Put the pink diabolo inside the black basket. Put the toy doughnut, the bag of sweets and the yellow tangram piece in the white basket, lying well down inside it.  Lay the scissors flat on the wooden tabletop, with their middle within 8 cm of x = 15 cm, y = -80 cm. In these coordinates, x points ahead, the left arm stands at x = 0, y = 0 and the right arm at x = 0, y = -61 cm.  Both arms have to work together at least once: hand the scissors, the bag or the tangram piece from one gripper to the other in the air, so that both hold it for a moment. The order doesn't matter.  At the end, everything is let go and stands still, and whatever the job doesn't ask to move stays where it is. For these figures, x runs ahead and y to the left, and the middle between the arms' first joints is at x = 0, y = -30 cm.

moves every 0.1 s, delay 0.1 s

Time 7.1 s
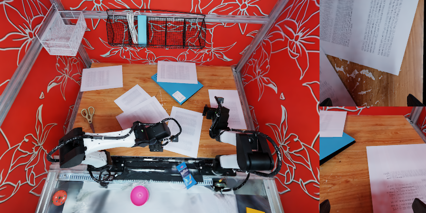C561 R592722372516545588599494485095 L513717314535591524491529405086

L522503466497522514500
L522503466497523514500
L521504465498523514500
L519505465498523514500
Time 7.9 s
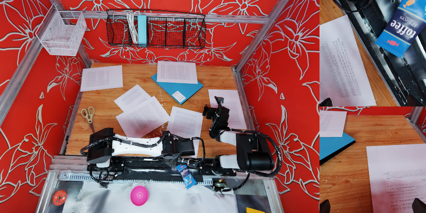C561 R592722372516545588599494485095 L533717293524597508444521420086

L515507465498525513500
L512508467499524513500
L505507475499519511500
L500508480499516511500
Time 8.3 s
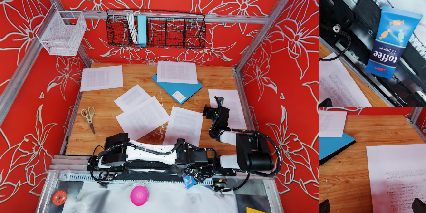C561 R592722372516545588599494485095 L542719282520598503426517435086

L498508483499514510500
L500508484499513509500
L499509486499512508500
L494507488499509508500
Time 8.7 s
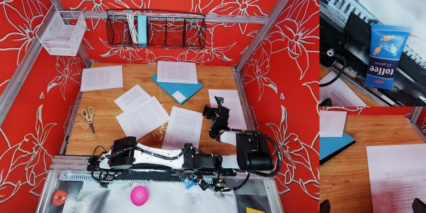C561 R592722372516545588599494485095 L545720278516599501418514444086

L494506490499508508500
L495506491499507507500
L495507491500507507500
L494508490500507507500
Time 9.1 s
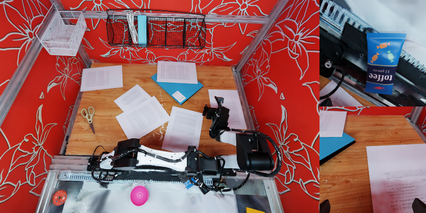C561 R592722372516545588599494485095 L546721275515599499415512449086

L495508490500507507500
L495506492499506507500
L493505495499504506500
L491505497499503506500
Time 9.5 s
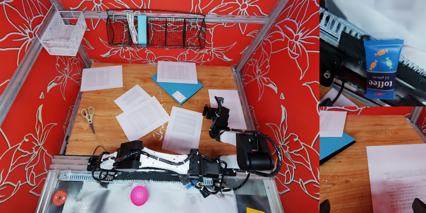C561 R592722372516545588599494485095 L547722273514599499412511453086

L490505498500502506500
L490504498500502506500
L490504498500501506500
L491504498500501505500
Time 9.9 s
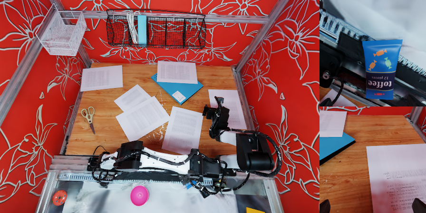C561 R592722372516545588599494485095 L546722273511599499412510454086

L494503499499501504500
L497502499
hold
hold
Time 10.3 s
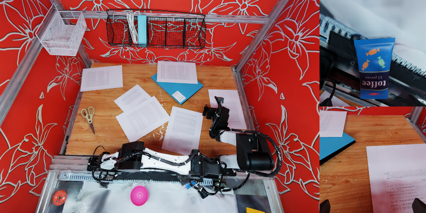C561 R592722372516545588599494485095 L545723272508600498411506455086

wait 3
L501503499
L501506498500500501500
L501515497499500502500
L502523495498500503500
L502526495498500503500
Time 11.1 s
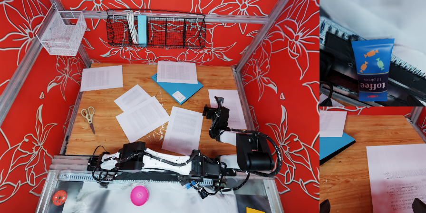C561 R592722372516545588599494485095 L544726272505600497411503455086

L502526495
L502522496498501501500
L501519496
L500518497
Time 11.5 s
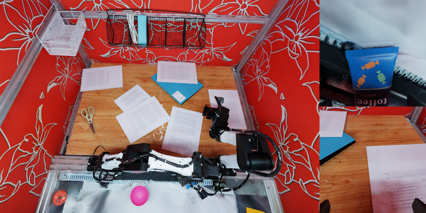C561 R592722372516545588599494485095 L545732271503600496410501456086

L499517497
L498514498
L498514498
L497514498
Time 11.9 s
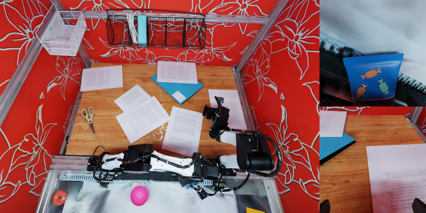C561 R592722372516545588599494485095 L546734271504600495410501456086

L497516498
L497514499
L497512499
L497508499
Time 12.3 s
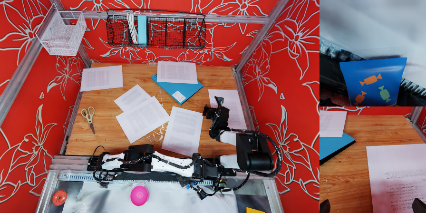C561 R592722372516545588599494485095 L546737271504600495410501456086

L497507499
L497507499
L497507499
L497506499
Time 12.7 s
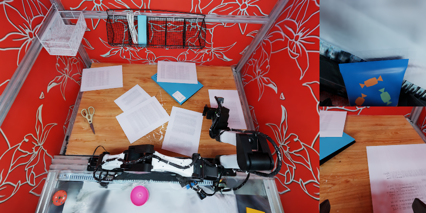C561 R592722372516545588599494485095 L545738271503600495410501456086

L498504499
L499502500
hold
hold
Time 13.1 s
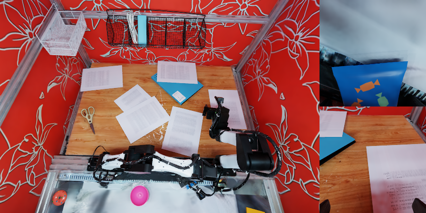C561 R592722372516545588599494485095 L545739270503600495410501456086

hold
L500500500500499501460
L499500500500499501460
L500500500500500501475
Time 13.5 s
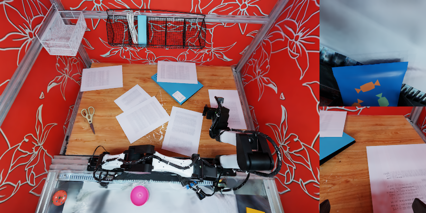C561 R592722372516545588599494485095 L545739270503600495410501456053

L499499500500500501489
L499499500500500501490
L500499500500500501490
hold
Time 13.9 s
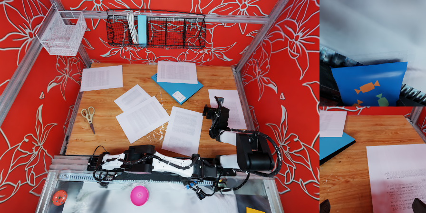C561 R592722372516545588599494485095 L545739270503600495410500456053

hold
hold
hold
R498502502500498501500 L499496500
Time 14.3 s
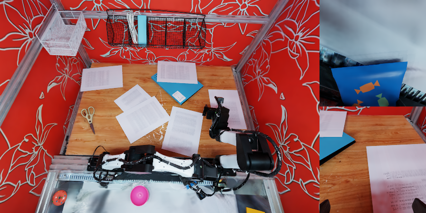C561 R592722372516545588599494485095 L545739270502600495410500456053

R495504504500496502500 L500493500
R487505505500491503500 L498484500
R480504506500488504500 L498476500
R471498500500484503500 L494464505500497497490
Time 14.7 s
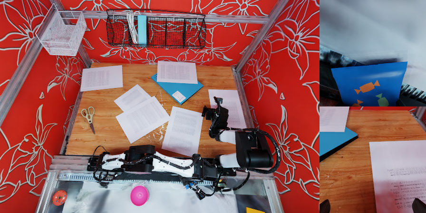C561 R590725372510549587599496490095 L544738270499600495410497456053

R463495493500482501500 L491454510500495496490
R459494488499481500500 L488444513500493494490
R459495481497482499500 L484442520501490492490
R465500475495485497500 L480447527502486492490
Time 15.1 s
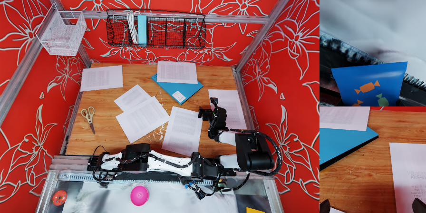C561 R579723370495548587600498507095 L541727272502600495412499453053

R474504476494488497500 L481460527502486493490
R476507474493490496500 L481464529503485493490
R477508473492490495500 L481465530503484492490
R479507474493491495500 L483466528503485491490
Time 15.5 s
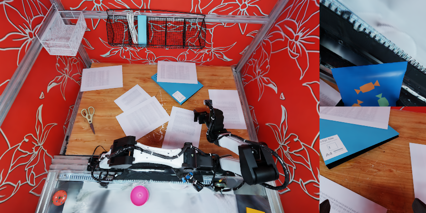C561 R569722364485552584598497520095 L534718279505600496418502442053

R482507473492492495500 L483462530504484489490
R483509471492492494500 L482461531504483488490
R485510473492493494500 L484466528504485489490
R484509472492493493500 L484465531505484488490
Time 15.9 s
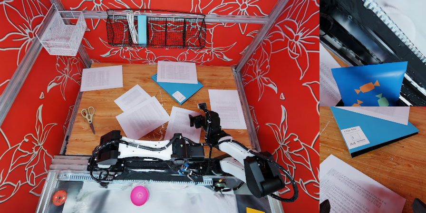C561 R562721357477556580595495530095 L528709287512599498428508431053

R484510471491493493500 L482466531505483488490
R486507474492494493500 L483470529505485489490
R486503475492494494500 L482467530505484488490
R485499475492493494500 L481466531505484487490
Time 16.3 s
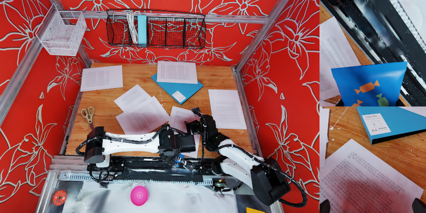C561 R556724348474564572591491541095 L523702294519598502438514423053

R486495480494494496500 L483471528504485488490
R485494479494494495500 L481470530505485487490
R484495476493493494500 L480469531505484487490
R486494478494494495500 L483473528505486488490
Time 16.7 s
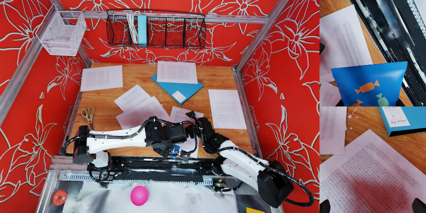C561 R549724341469570565585490551095 L517695301527596506451519415053

R486492477494494495500 L482470529506485487490
R486491475493494494500 L480470530506484486490
R487492478494495495500 L482474527506486488490
R487491477494494494500 L481472529506485487490
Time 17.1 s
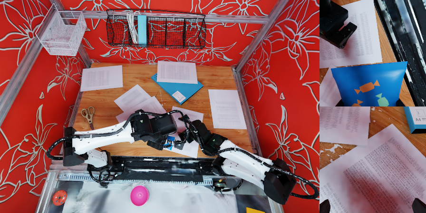C561 R542721333465574557579490561095 L510687309534593513465525410053

R488493475493494492500 L480471530507484486490
R489493478493494493500 L482475527506486487490
R488492477493494493500 L480472528507485486490
R488492474493494492500 L480469529508485485490
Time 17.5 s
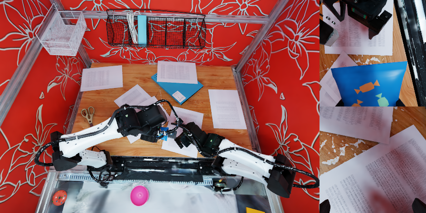C561 R537719326464579549572490568095 L504681316539590520479530407053

R489493476494494492500 L483474526507486487490
R489491476494494492500 L482471527508485486490
R489491475494494491500 L481470529509484485490
R490492478495494492500 L483473527509486486490
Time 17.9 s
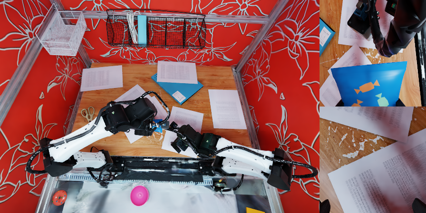C561 R530716318465584540564490577095 L497676323543586528494534406053

R489491476495494491500 L482470528510485485490
R490492474494494490500 L482467530511485484490
R491492477495494491500 L485470528510486485490
R491492476495494491500 L484467528511486484490
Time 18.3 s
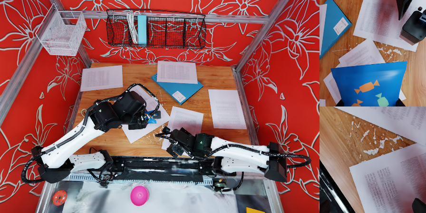C561 R523713311467588533555490583095 L490671331544581539511538408053

R491492473495493490500 L483464528512485483490
R491494475495493491500 L485466526512487485490
R490493473495493491500 L484463528513486484490
R491494471495493490500 L482461529514485483490
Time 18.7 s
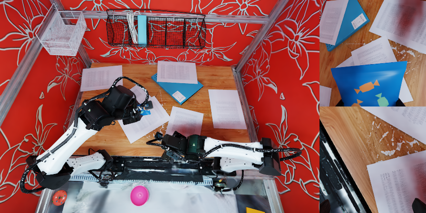C561 R518711304470591527547490587095 L483666337545576547526540412053

R493494474496493491500 L484462527513486484490
R492494473496493491500 L483458528515486484490
R493494472495493490500 L481455529516486484490
R494495474496493491500 L483456527516487485490
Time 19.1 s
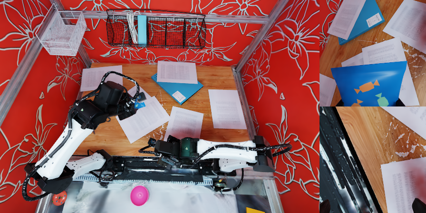C561 R512708296473594521538490592095 L476662344542571556542540418053

R493496472496493490500 L481451528518486484490
R494496470496492489500 L480447528519486483490
R495496474497493490500 L482449526518487485490
R495496473497492490500 L480447526519487485490
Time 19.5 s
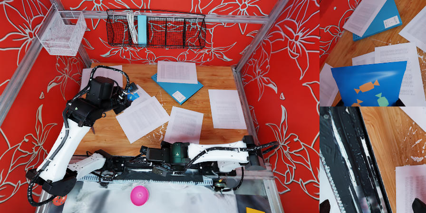C561 R506707287476596516529491595095 L469657351538565566557539428053

R496496472497492489500 L478446527520486484490
R497496475497493491500 L480451525519487486490
R496497472497491491500 L479449526520487486490
R497498471498490490500 L477445527520487486490
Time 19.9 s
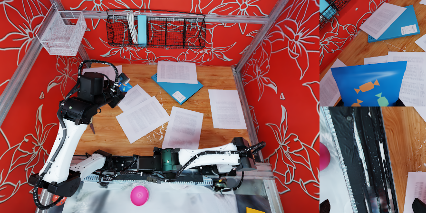C561 R501705280480597512521492598095 L463652357535558574569537438053

R497497475498491490500 L478448525520488487490
R496498473498490490500 L477447526520488487490
R497498472498489490500 L476446526521487486490
R499498475499490491500 L478449523519489488490
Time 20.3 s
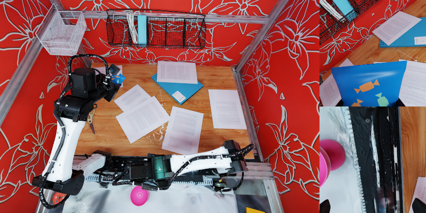C561 R495704272483598509512493599095 L455646364529551581580533450053

R499500472498488491500 L476446524521488488490
R499500471498487490500 L473443524522488487490
R499500476499489491500 L476446520521489489490
R499501474499489492500 L474444521522489489490
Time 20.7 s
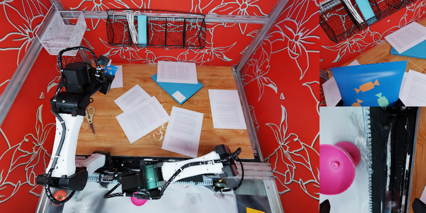C561 R489703263484599505501496600095 L448641371523544587589527463053

R501502473498488491500 L473442522522488488490
R502501478499490492500 L475445518521490490490
R503502480499491493500 L473443519522489489490
R506503484499492492500 L471442519523488489490
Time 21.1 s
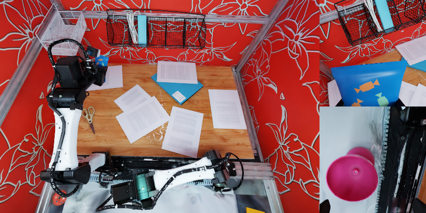C561 R486703256486599502492497600095 L441637377517538591594520474053

R507502488499493493500 L475444516522490491490
R508502491500495494500 L474443516523490491490
R511503495500496494500 L475444513522490492490
R510502496500496494500 L474443512523490492490
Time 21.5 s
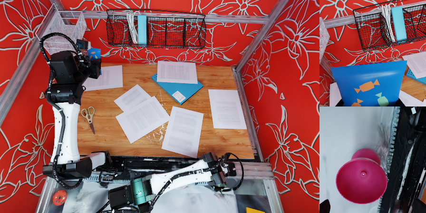C561 R485703253487599500489499599095 L433632384511531594598511485053

R509502497500497494500 L481447508521492495490
R509502497501497494500 L483449505520493496490
R510503498501498494500 L484450504520493497490
R510503498501498494500 L482450503520492498490
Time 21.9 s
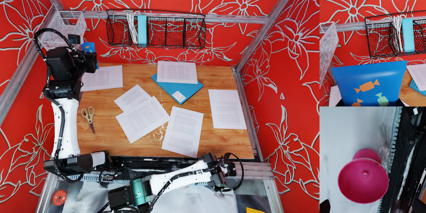C561 R485703253488599500488499599095 L429629388507526596599505491053

R509503499501498495500 L483452502519493498490
R506501499500498497500 L484453501518494499490
R504500500 L486454499518494500490
L487454499518494500490
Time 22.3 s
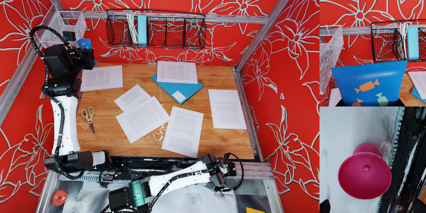C561 R487704252492600500486499599095 L426627390505524597600501495053

L487455499518494500490
L486455499517494500490
L487456498517494501490
L490457496516495502490
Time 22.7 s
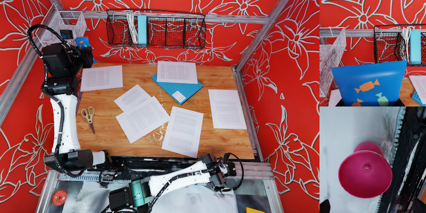C561 R487704252493600500485499599095 L425626392503522597600499497053

L492458494516496503490
L492459494516496503490
L492459494516496503490
L492459494516496503490
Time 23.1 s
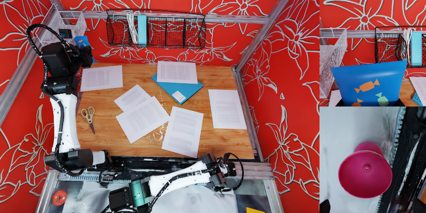C561 R487704252493600500485499599095 L424625392502521598600499498053

L494462494515496503490
L497466494513498503490
L499472494510499502490
L500479495508500502490
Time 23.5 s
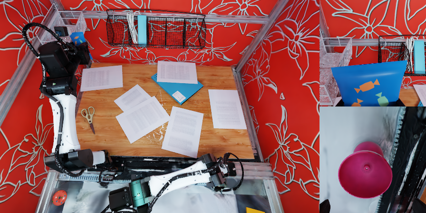C561 R487704252493600500485499599095 L423618391499512599600500501053

L500488497505500501490
L500498500
L500505502
L500508503
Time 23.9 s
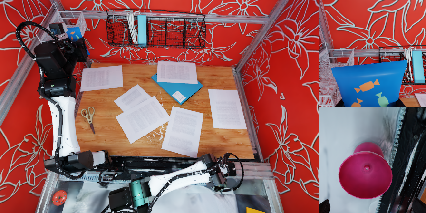C561 R487704252492600499485499599095 L423613390499505600600501501053

L500509503497500499490
L500509503497500499490
L500509503497500499490
L500509503497500499490
L500509503
L500508502
L500507502
